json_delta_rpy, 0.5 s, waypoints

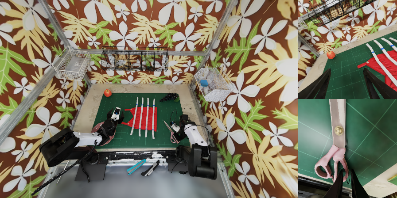R 138 -320 19, 1 0 -100, 51 -86 0, 19. L 310 163 146, 99 -8 -15, -13 -93 -35, 72. Camera -119 -60 880, 60 -3 -80, -2 -100 2

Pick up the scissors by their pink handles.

{"right": {"position": {"x": -0.8, "y": -0.2, "z": -3.7}, "rotation": {"roll": 0.3, "pitch": -0.1, "yaw": -1.2}}, "left": {"position": {"x": 0.2, "y": 0.1, "z": 0.2}, "grip": 0.75}}
